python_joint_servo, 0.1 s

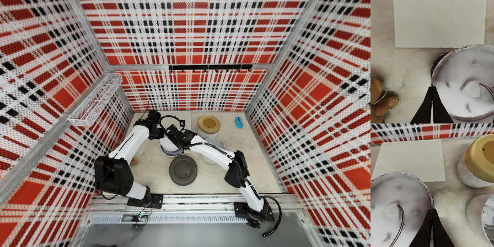R joints 60 133 127 -56 33 49, 358 121 156, 66 4 -75, 4 -100 -2, 4. L joints -5 89 73 -53 -3 -8, 355 283 156, 37 2 -93, 6 -100 0, 3. Camera -49 62 796, 64 6 -77, 8 -100 -1
right.servo_j([1.048, 2.329, 2.211, -0.981, 0.581, 0.848])
right.gripper.move(0.004)
left.servo_j([-0.085, 1.546, 1.271, -0.920, -0.049, -0.137])
left.gripper.move(0.003)

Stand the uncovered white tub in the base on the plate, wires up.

right.servo_j([1.047, 2.328, 2.163, -0.925, 0.578, 0.845])
right.gripper.move(0.000)
left.servo_j([-0.083, 1.570, 1.263, -0.905, -0.048, -0.131])
left.gripper.move(0.000)
